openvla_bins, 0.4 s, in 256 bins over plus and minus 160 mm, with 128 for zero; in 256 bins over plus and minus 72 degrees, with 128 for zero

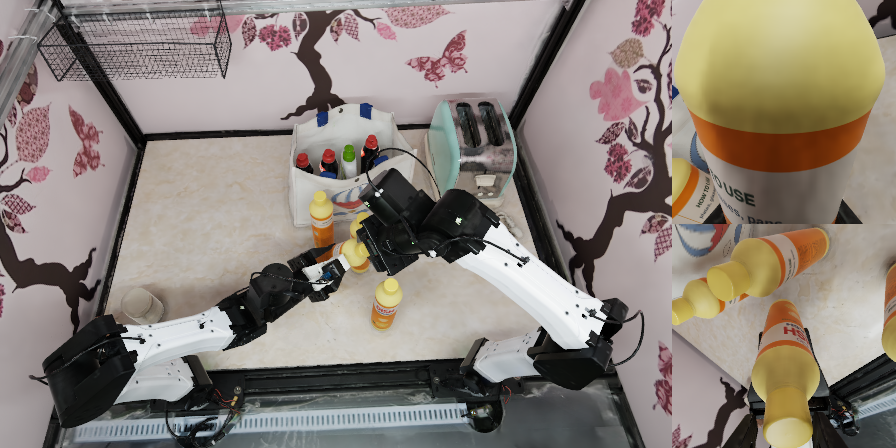R 57 44 740, -38 19 91, 47 88 1, 35. L 1 72 856, 71 -47 53, 52 85 6, 46. Camera 962, -2 -50 -87

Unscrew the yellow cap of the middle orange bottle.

128 128 128 128 128 128 86 128 127 128 128 128 128 6
